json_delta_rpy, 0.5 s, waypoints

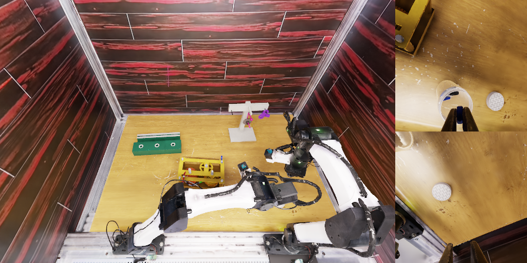R 218 -305 204, 1 -9 -100, 88 -47 5, 20. L 164 -145 167, 53 -10 -84, 28 -92 28, 5. Camera -124 62 885, 63 0 -77, 0 -100 -1

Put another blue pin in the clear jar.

{"right": {"position": {"x": -0.1, "y": 0.3, "z": -0.1}, "rotation": {"roll": 0.1, "pitch": -0.1, "yaw": 0.0}}, "left": {"position": {"x": -0.6, "y": -9.6, "z": 0.1}, "rotation": {"roll": -0.2, "pitch": -2.1, "yaw": -1.1}, "grip": 0.00}}
